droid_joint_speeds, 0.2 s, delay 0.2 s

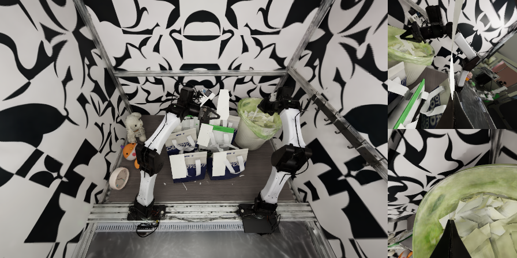R joints -12 116 129 -57 -17 27, 531 -372 310, 73 14 -67, -31 -80 -51, 0. L joints -27 121 132 -34 76 -11, 355 -68 403, -28 -95 -10, -79 17 59, 0. Camera -118 61 893, 63 -2 -78, -1 -100 1

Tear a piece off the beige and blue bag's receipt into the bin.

[0.00, 0.01, 0.02, 0.00, 0.00, 0.00, 1.00, 0.00, 0.00, 0.00, 0.00, 0.00, 0.00, 1.00]
